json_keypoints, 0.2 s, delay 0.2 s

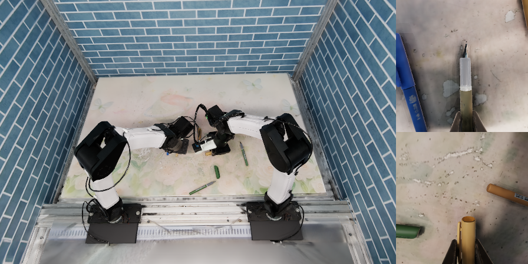R 252 -87 37, -4 27 -96, 95 30 4, 16. L 288 66 23, 35 -7 -93, -25 -97 -2, 10. Camera -182 -33 898, 53 1 -85, -1 -100 -2
{"right": {"points": [257.4, -119.4, 152.9, 234.9, -92.6, 36.7, 269.5, -81.6, 38.2]}, "left": {"points": [245.3, 74.8, 134.8, 283.8, 51.6, 22.5, 291.4, 80.7, 23.1]}}

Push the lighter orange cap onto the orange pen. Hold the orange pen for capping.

{"right": {"points": [289.9, -142.2, 192.5, 314.8, -89.7, 87.0, 330.8, -82.2, 96.4]}, "left": {"points": [266.9, 83.7, 190.4, 298.8, 46.0, 80.6, 307.1, 64.1, 78.6]}}
